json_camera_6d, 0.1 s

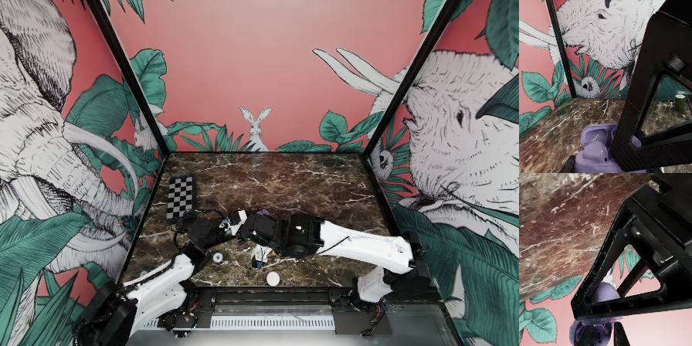R 12 155 674, -25 -7 97, -90 -35 -26, 13. L -3 157 703, 93 -32 16, 36 81 -47, 49. Camera 887, 0 -63 -77
{"right": {"position": [0.012, 0.155, 0.674], "rotation": [-0.360, 0.933, -0.022, -0.900, -0.353, -0.257], "gripper": 0.013}, "left": {"position": [-0.003, 0.157, 0.703], "rotation": [-0.014, -0.494, -0.869, 0.357, 0.809, -0.466], "gripper": 0.049}}

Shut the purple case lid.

{"right": {"position": [0.012, 0.153, 0.671], "rotation": [-0.369, 0.929, -0.028, -0.893, -0.362, -0.268], "gripper": 0.010}, "left": {"position": [-0.003, 0.155, 0.700], "rotation": [-0.026, -0.483, -0.875, 0.362, 0.812, -0.459], "gripper": 0.038}}
